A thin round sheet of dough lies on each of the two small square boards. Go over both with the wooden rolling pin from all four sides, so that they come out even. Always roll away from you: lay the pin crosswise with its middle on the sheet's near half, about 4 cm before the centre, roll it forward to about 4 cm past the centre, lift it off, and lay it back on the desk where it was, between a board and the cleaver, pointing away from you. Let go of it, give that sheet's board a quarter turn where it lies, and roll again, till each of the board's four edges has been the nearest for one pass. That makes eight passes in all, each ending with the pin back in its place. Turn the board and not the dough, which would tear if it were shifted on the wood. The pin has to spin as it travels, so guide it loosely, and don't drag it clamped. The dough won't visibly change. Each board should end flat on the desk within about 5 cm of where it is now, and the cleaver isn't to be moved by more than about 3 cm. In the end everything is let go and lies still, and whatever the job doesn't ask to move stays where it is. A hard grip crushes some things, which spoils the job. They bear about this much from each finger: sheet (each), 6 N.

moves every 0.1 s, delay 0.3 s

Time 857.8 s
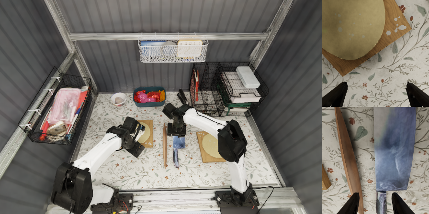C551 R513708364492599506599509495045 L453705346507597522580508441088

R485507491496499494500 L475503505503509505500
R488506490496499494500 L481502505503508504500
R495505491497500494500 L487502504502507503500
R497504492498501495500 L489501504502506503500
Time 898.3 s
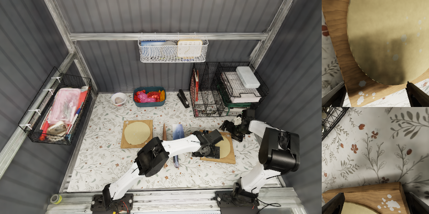C551 R597718375477589538582539457088 L561720339538592511591466475088

R482506494496496502500 L519495489503496493500
R482506494496496502500 L519495490503496493500
R482506493495496502500 L519494490502496492500
R483506493495497503500 L519494491501497491500
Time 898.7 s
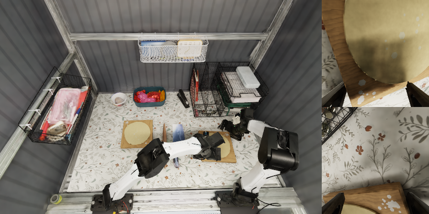C551 R595718377477589539583539460088 L562720337538592514591466478088

R488505491494498502500 L514493494499498493500
R492504490494499502500 L509493496497500494500
R496502489494499501500 L505494497495501496500
R499501489494500500500 L502493498494502497500
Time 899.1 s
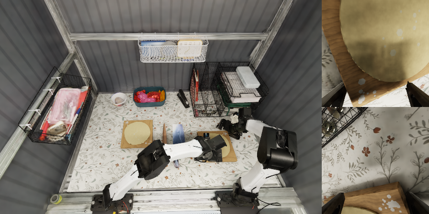C551 R594718379477588540585539464088 L563720336538591517592465481088

R501500489494500500500 L500493497493502498500
R503499489494501500500 L498494497493503500500
R505499489494501499500 L495494498494503501500
R506499490494501498500 L493496499494503502500
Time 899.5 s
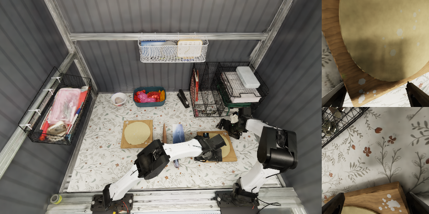C551 R593718379476589540585539464088 L563720336539591515592464482088

R507499490495501498500 L491499499495503503500
R507500490495502498500 L492500499496502503500
R507502489495502498500 L494502497497502503500
R505502490495502498500 L496502497498501502500
